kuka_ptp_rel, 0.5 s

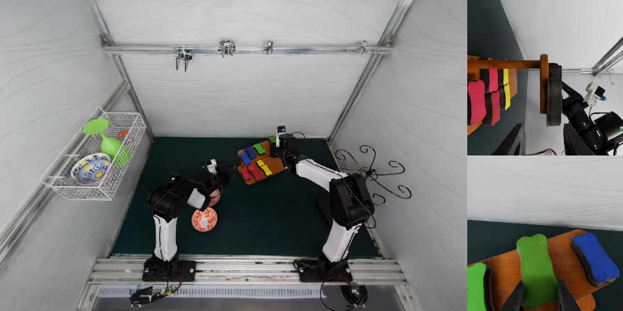R joints 20 105 73 4 13 7, 523 -160 190, 89 8 -45, 8 -100 -1, 29. L joints -24 114 39 74 20 -89, 415 53 141, 71 -70 -1, -1 -2 100, 40. Camera -150 53 875, 66 0 -75, 0 -100 0

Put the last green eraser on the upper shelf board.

R: PTP_REL {A1 -0.09, A2 0.86, A3 -0.95, A4 1.11, A5 -0.60, A6 -0.75}
R: GRIP(48.2)
L: GRIP(39.8)
